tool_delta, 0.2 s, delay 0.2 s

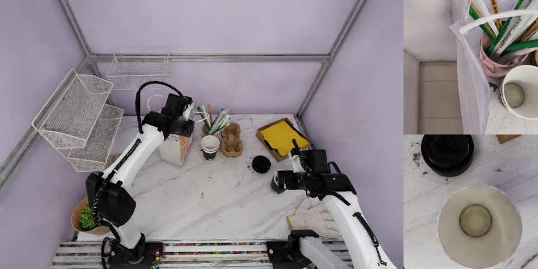R 351 709 351, -2 87 49, 100 0 3, 92. L -61 614 539, 24 76 60, 93 1 -38, 3. Camera 876, 0 78 63, 100 0 0

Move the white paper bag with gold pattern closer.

R500500500500500500501 L500500471500500500497
